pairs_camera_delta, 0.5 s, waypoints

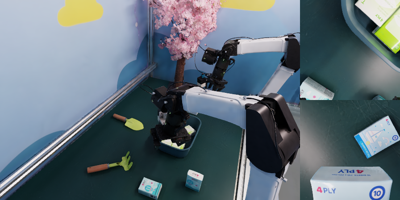R 318 -39 977, -22 85 48, -44 -52 73, 45. L 65 170 696, -11 75 65, 96 -9 27, 86. Camera 651, 0 -83 -56

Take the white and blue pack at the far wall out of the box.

R: position x=+47 y=+23 z=+62 rotation rx=-1.7 ry=+2.9 rz=+1.5 grip=-2 | L: position x=+40 y=-43 z=+83 rotation rx=+5.9 ry=-39.0 rz=-17.5 grip=+1
